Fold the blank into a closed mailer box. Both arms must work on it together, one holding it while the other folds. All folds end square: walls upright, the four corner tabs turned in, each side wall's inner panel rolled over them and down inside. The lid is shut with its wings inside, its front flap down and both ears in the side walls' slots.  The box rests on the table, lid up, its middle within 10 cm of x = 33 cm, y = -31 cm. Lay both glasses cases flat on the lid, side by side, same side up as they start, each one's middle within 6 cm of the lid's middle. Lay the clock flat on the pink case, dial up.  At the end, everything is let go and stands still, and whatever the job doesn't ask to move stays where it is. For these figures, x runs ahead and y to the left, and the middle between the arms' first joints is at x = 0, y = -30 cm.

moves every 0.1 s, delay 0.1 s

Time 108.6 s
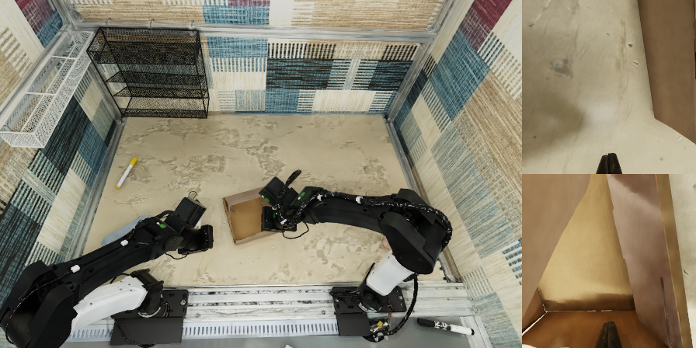C556 R514712342469593518595531505000 L471714328537590525592461505000

R487490512506502506500 L499502507503497503500
R487490512505502506500 L498503506502498504500
R489490510505501506500 L497504505502497504500
R491491508504501505500 L497503504501497503500
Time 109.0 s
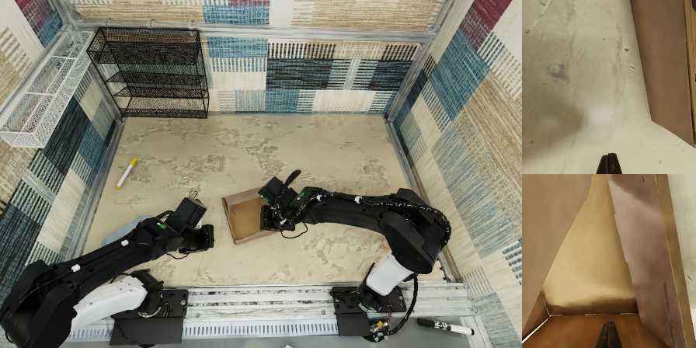C556 R512712343467592521594533504000 L471714329536589526592462504000

R493492506503500503500 L498501503
R496494503 L498501502
R497495502
R498495501
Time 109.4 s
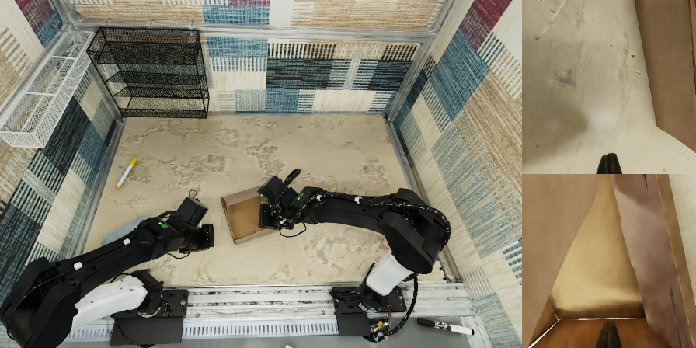C556 R511711344465591523594535504000 L470714330534590528593463506000

R498495501
R498495501
R498496501
R499497501
hold
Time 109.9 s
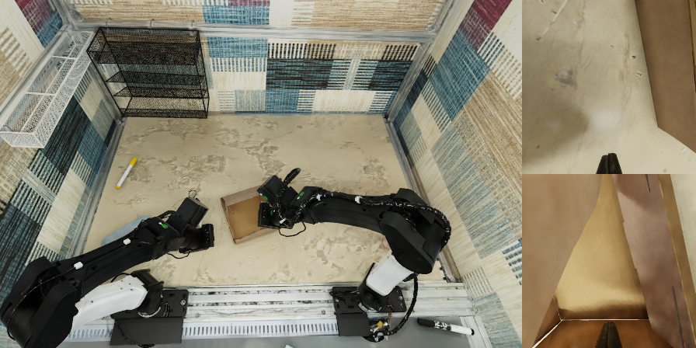C556 R510710345464590524593536504000 L470714330533590528593464506000

hold
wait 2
R509495495499499499500 L513488498498505484500
R518491490498497498500 L525476497496509467500
R529488486497495497500 L525467502498508457500
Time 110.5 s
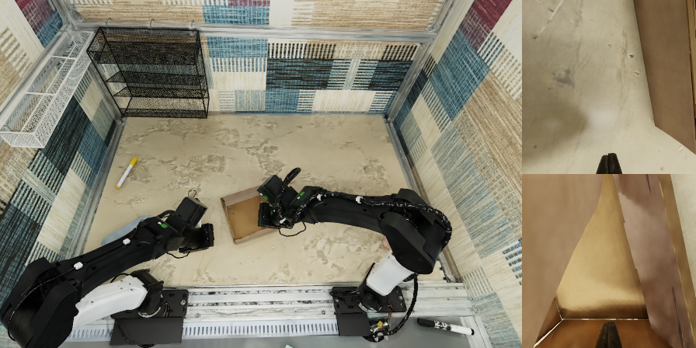C556 R511709344464590524593536505000 L471714330539588527591458507000

R538491483495494496500 L523462505500507454500
R555494485494495494500 L519459510503505455500
R566494487494496493500 L517455515506504455500
R562483488498494494500 L512466515504501461500
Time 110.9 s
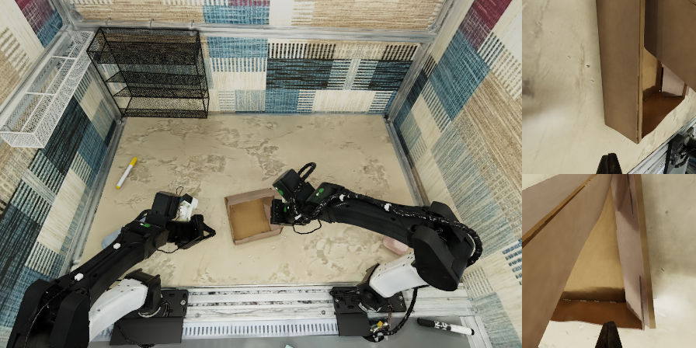C556 R521701344464590524593536508000 L473706334570566528566426512000

R552472486502491495500 L507479513501498467500
R531456488508488497500 L513483514502498476500
R516442493513487499500 L519480517505498483500
R499438501516492502500 L531478518508501488500
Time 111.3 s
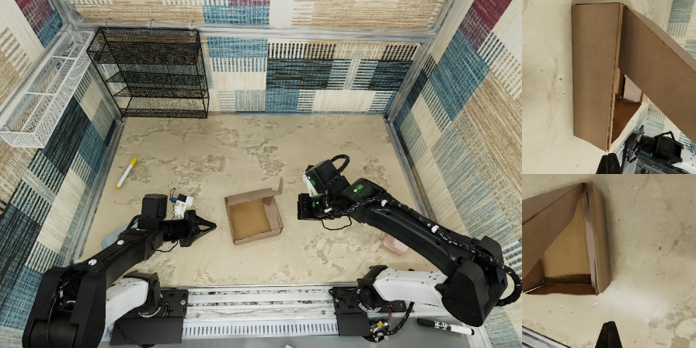C556 R536687344463588531593534515000 L475704338583546531542411518000

R490444504516498502500 L538483515507503491500
R469465496511499501500 L537491512505504494500
R452479491508499501500 L533494512506503495500
R445495491504500501500 L521498512506501496500
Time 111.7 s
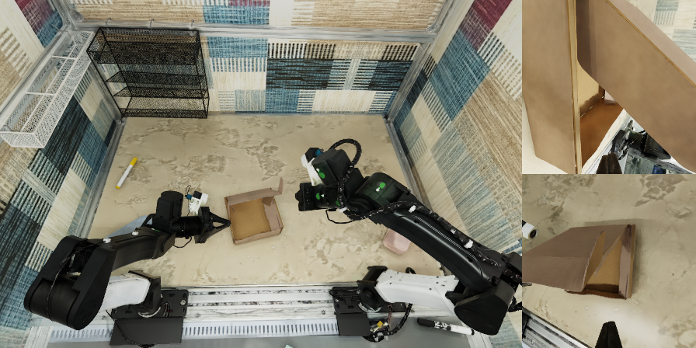C556 R528667342455578543589534530000 L486703339588540526537409516000

R445504496503502502500 L513502511506500497500
R458514503501504501500 L506502511506499497500
R468519505500504500500 L504503507506499498500
R481514507500504500500 L502506503504500499500
